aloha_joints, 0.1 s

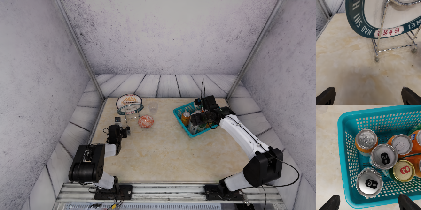R joints 18 87 79 -51 0 0, 367 -191 210, 50 15 -85, 29 -96 0, 76. L joints 1 88 24 35 -5 0, 385 325 82, 87 9 -48, 8 -100 -6, 88. Camera -125 53 898, 66 1 -75, 0 -100 -1
[0.012, 1.533, 0.421, 0.604, -0.090, 0.008, 1.00, 0.312, 1.515, 1.377, -0.891, 0.001, -0.004, 0.86]

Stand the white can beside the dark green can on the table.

[0.012, 1.533, 0.421, 0.604, -0.090, 0.008, 1.00, 0.310, 1.539, 1.244, -0.716, -0.002, -0.006, 0.86]
